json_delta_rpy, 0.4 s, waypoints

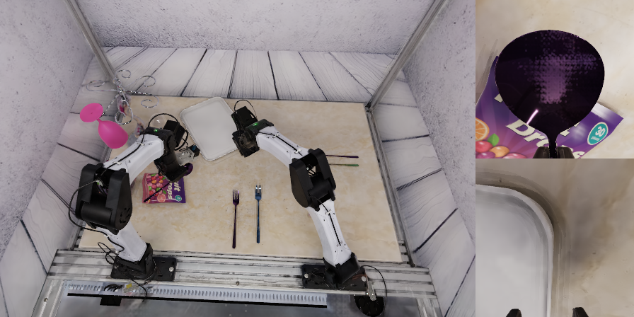R 467 12 51, 37 23 -90, -74 -51 -43, 33. L 299 242 78, -1 1 -100, -69 -73 0, 4. Camera -114 -2 927, 51 2 -86, 5 -100 0

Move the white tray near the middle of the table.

{"right": {"position": {"x": 11.9, "y": 1.4, "z": -14.1}, "rotation": {"roll": 2.3, "pitch": -1.2, "yaw": -1.0}}, "left": {"position": {"x": 0.1, "y": 0.1, "z": 0.2}, "grip": 0.00}}
